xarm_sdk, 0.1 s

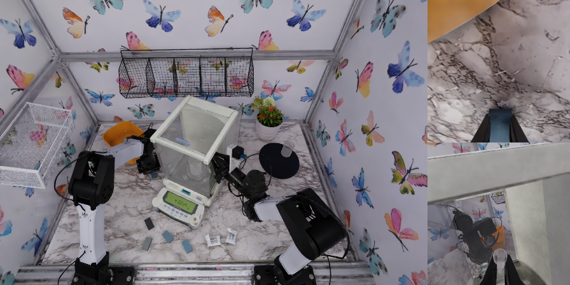R 342 -65 250, 68 70 20, 73 -64 -22, 11. L 425 208 14, 15 7 -99, 35 -94 -1, 22. Camera -122 -69 885, 63 0 -77, -1 -100 0
right.set_servo_cartesian([341.6, -65.0, 249.7, -47.0, -72.7, -85.7])
right.set_gripper_position(96)
left.set_servo_cartesian([425.2, 207.8, 13.8, -179.4, -9.7, 20.4])
left.set_gripper_position(196)

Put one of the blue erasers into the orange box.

right.set_servo_cartesian([343.0, -64.3, 246.8, -48.6, -73.0, -84.2])
right.set_gripper_position(0)
left.set_servo_cartesian([429.7, 212.6, 71.0, -180.2, -10.7, 20.9])
left.set_gripper_position(100)
